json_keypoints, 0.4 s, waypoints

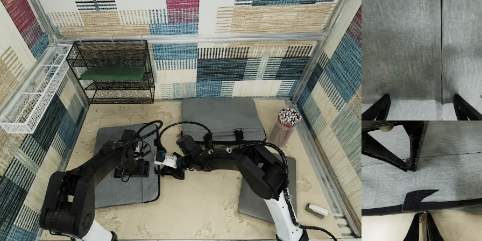R 305 129 26, 0 79 -61, 100 -1 -1, 10. L 289 243 48, 15 -3 -99, -2 -100 3, 88. Camera -124 40 876, 64 1 -77, -1 -100 -3
{"right": {"points": [304.5, 34.3, 99.5, 289.6, 129.1, 25.9, 319.6, 128.8, 25.5]}, "left": {"points": [270.3, 246.9, 166.1, 287.8, 189.5, 49.0, 289.8, 297.1, 46.1]}}

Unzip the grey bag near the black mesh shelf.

{"right": {"points": [368.9, 41.8, 106.4, 362.7, 131.8, 26.6, 382.7, 130.7, 26.3]}, "left": {"points": [262.8, 249.8, 156.9, 272.0, 196.3, 37.0, 273.4, 304.5, 37.6]}}
